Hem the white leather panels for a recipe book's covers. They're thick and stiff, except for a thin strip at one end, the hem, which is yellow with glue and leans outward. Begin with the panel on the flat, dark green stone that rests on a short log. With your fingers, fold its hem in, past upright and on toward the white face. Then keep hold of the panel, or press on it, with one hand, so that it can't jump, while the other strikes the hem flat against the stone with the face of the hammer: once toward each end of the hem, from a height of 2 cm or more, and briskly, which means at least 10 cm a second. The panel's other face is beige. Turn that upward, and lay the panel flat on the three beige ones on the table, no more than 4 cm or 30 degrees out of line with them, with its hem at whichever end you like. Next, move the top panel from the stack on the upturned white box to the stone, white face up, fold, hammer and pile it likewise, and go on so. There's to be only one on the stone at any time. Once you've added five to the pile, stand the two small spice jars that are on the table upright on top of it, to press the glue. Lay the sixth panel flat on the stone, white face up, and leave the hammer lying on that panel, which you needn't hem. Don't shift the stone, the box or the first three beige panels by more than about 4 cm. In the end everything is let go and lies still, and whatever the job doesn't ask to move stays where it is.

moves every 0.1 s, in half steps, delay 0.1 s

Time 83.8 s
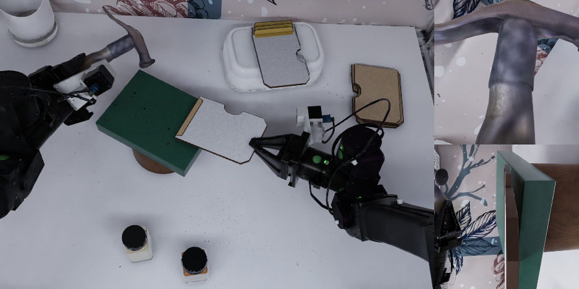C563 R522672338412517545517598496005 L451650366535523591553575461031

R603428589542560492496 L515458504495494491490
R616424592544564489496 L518462509487490487490
R611424591543562490496 L517470508487492487490
R607426590543562490496 L518466506493494489490
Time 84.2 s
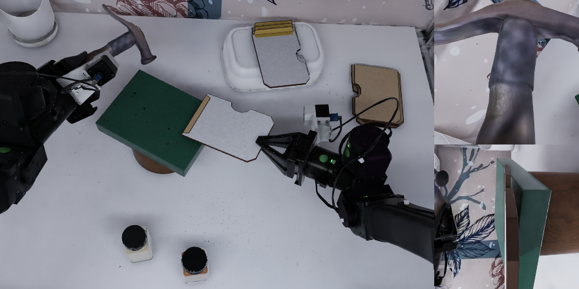C563 R526672339413517547518598497005 L452650366531529591557570458031

R592426587542558492496 L512472501499498492490
R613424592544564489496 L518478506486492489490
R613424592544564489496 L519474507489494489490
R609424592544562489496 L519468507493496489490
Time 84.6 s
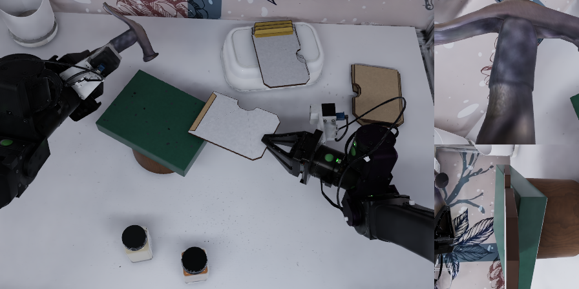C563 R529672340415518549519598498005 L453649367529535589561565455031

R598424589543560490496 L512470501499498492490
R594426588542560492496 L510472500
R594426588542560492496 L512468501504500495490
R594426588542560492496 L512464504506502495490
